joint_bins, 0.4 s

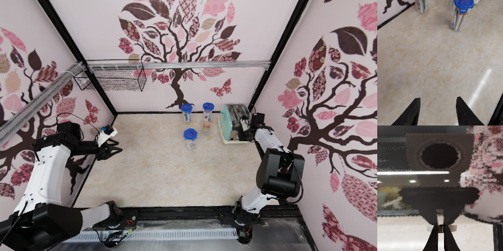R joints -16 98 70 -34 -8 -14, 407 -399 121, 50 0 -87, 0 -100 0, 8. L joints 22 74 74 -75 44 67, 269 288 252, 44 -57 -70, -78 -62 1, 47. Camera -58 -58 796, 64 0 -77, -2 -100 -1

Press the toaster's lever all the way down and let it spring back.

128 128 129 127 128 128 20 128 128 128 128 128 128 129
